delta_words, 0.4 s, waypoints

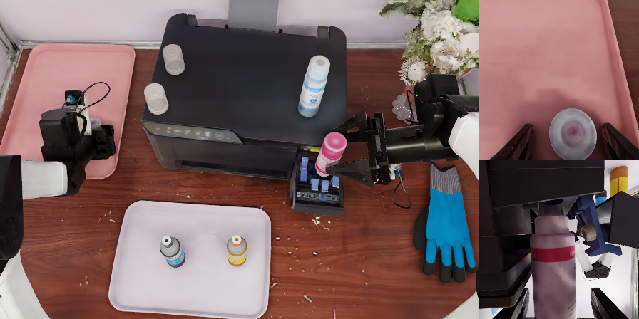R 162 630 336, -92 38 6, -8 -5 -100, 59. L -331 814 492, -4 61 79, 100 0 5, 67. Camera 830, 0 89 46, 100 0 0

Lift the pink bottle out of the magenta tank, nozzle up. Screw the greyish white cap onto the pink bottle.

R left 6 up 1 away 4 tipaway 3 cw 1 tipright 1 close 11 L right 1 up 2 away 12 tipaway 1 cw 1 close 19
